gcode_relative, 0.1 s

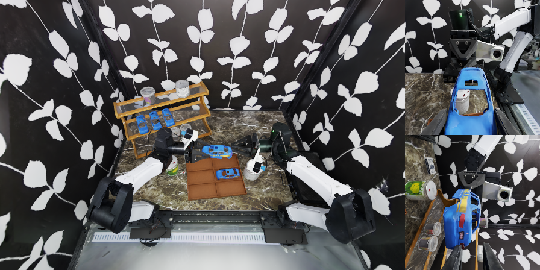R 227 -63 294, 0 100 -7, 4 7 100, 23. L 218 51 278, -8 -100 0, -99 8 6, 50. Camera -158 75 873, 61 0 -79, 1 -100 1

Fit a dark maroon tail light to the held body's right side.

T1 G91 G1 X-0.2 Y-2.8 Z-1.7 A0.0 B0.0 C0.0 S24.4
T2 G91 G1 X0.0 Y0.0 Z-0.4 A0.0 B0.0 C0.0 S7.1
